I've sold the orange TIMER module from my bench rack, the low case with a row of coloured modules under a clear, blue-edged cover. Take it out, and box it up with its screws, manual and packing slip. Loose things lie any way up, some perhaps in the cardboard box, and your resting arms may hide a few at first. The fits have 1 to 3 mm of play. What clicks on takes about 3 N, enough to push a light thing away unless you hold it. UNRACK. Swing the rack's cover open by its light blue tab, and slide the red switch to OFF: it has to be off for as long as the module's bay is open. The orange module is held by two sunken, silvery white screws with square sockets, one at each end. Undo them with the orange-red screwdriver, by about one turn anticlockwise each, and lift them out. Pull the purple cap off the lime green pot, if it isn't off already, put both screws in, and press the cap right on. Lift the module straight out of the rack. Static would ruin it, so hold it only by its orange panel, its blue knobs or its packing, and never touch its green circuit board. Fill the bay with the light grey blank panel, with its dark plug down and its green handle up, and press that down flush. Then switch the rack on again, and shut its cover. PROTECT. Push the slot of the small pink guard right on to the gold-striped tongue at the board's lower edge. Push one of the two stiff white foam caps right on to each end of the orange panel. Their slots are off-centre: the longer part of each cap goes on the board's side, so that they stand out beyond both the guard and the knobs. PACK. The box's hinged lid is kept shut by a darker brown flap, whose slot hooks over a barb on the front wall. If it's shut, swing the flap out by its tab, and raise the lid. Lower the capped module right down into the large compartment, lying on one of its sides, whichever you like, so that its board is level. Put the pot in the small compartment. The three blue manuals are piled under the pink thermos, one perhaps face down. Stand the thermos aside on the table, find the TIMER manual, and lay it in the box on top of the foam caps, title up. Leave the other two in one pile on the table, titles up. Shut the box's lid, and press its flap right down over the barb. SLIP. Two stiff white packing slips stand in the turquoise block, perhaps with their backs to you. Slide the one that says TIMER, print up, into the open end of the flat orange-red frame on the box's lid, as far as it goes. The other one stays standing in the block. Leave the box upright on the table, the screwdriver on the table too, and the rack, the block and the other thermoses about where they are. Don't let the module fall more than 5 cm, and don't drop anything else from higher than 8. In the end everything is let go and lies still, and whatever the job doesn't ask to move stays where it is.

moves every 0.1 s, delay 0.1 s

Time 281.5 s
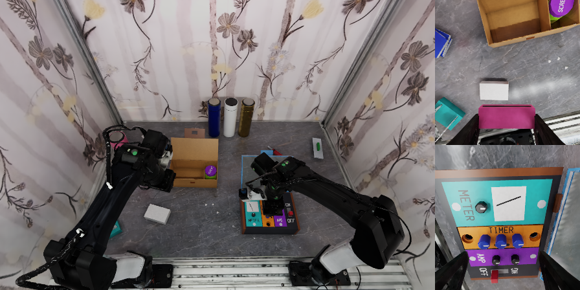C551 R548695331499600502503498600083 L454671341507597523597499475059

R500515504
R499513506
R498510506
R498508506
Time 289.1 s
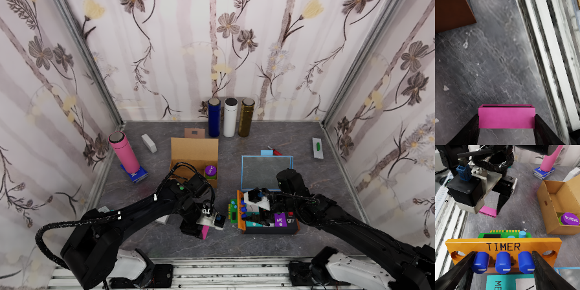C551 R523680321415551507502490600066 L492705310535591477460492409059

L533522474499542490490
L533520475499541489490
L527503490499523484490
L520489503498505480490
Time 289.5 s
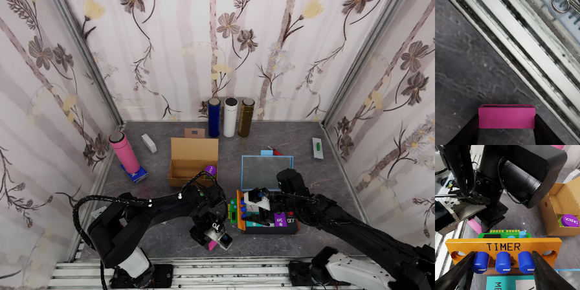C551 R523680321414551507502490600066 L499713304529589464431494428059

L511475516496486476490
L504468521494475474490
L503463524492470473490
L505461525490467472490
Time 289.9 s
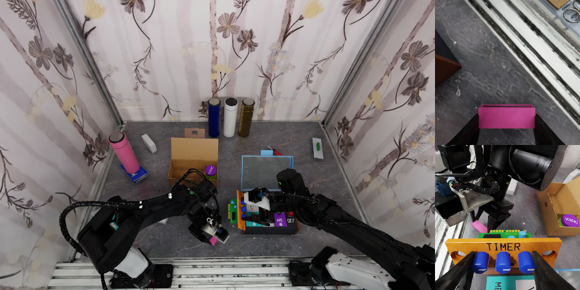C551 R523680321414551507502490600066 L499709310550581471441508420059

L506461526489467472490
L506461527489466472490
L507462525490470474490
L508464524492474476490
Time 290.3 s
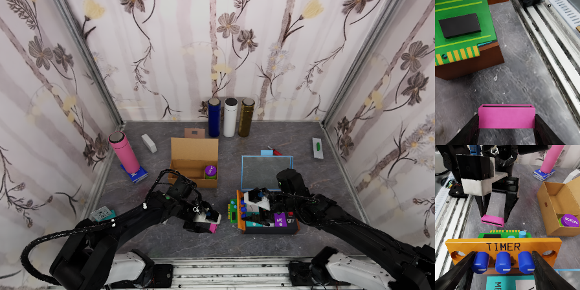C551 R523680321414551507502490599065 L498700318575565491477513404059

L509472516494484482490
L508480510495492487490
L507485505497497492490
L505490502498500494490
